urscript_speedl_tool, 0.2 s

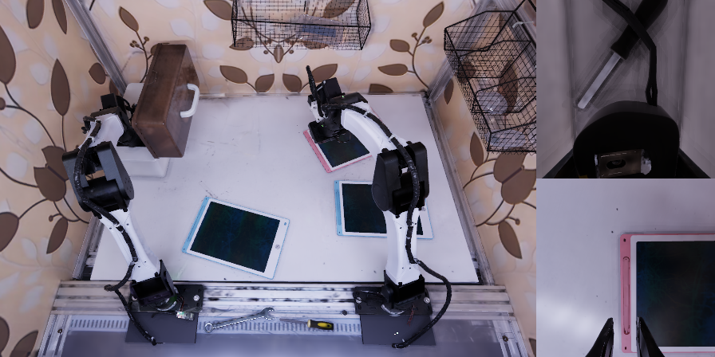R 147 828 616, -14 93 33, 93 1 37, 17. L -431 859 607, 2 95 32, 100 0 -5, 70. Camera 917, -2 87 49, 100 2 0

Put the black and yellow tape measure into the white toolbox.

speedl(in_tool([0.000, 0.000, 0.000, 0.00, 0.00, 0.00]), a=5) # right
rq_move(208) # right
speedl(in_tool([0.006, -0.002, -0.002, 0.00, 0.00, 0.00]), a=5) # left
rq_move(79) # left
